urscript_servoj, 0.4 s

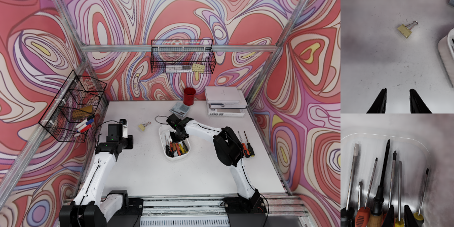R joints 43 130 101 -48 4 21, 372 16 33, 23 9 -97, 36 -93 0, 14. L joints 0 61 46 -37 0 1, 296 296 164, 63 -1 -78, -1 -100 1, 30. Camera -129 68 898, 64 -1 -77, -1 -100 0
servoj([0.7488, 2.2709, 1.7710, -0.8387, 0.0776, 0.3600]) # right
rq_move(217) # right
servoj([-0.0046, 1.0631, 0.8059, -0.6399, 0.0072, 0.0152]) # left
rq_move(171) # left

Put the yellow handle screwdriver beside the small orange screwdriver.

servoj([0.7488, 2.2826, 1.7294, -0.7945, 0.0743, 0.3584]) # right
rq_move(215) # right
